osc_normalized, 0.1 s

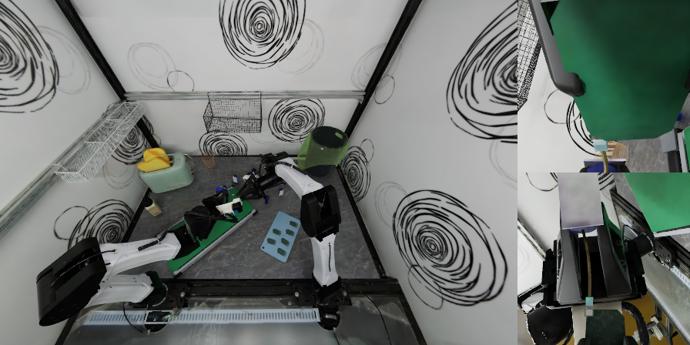R 299 -1 236, -40 87 -28, -28 -41 -87, 22. L 331 71 209, 95 -29 -12, -22 -32 -92, 19. Camera -55 -71 801, 64 0 -77, 0 -100 0

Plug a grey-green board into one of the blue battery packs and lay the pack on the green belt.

[0.010, 0.011, -0.001, 0.000, 0.000, 0.000, 1.00, 0.005, 0.015, 0.000, 0.015, 0.014, 0.041, 1.00]
